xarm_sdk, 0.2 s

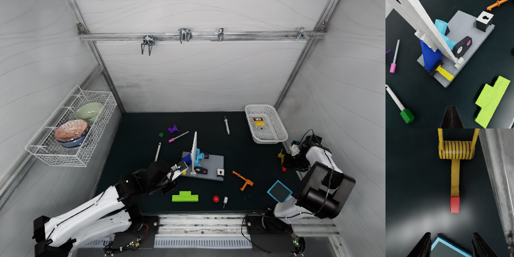R 256 -468 84, 23 -7 -97, -29 -96 0, 44. L 165 122 184, 54 -45 -71, -81 -52 -28, 0. Camera -134 37 862, 65 1 -76, 0 -100 -1
right.set_servo_cartesian([255.9, -468.1, 84.0, -179.9, -13.6, -17.2])
right.set_gripper_position(396)
left.set_servo_cartesian([164.9, 121.9, 183.8, -158.4, -39.8, -71.6])
left.set_gripper_position(0)

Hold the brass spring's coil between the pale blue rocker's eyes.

right.set_servo_cartesian([263.3, -475.1, 54.0, -179.9, -13.6, -17.6])
right.set_gripper_position(401)
left.set_servo_cartesian([164.9, 121.9, 184.1, -158.4, -39.8, -71.6])
left.set_gripper_position(3)
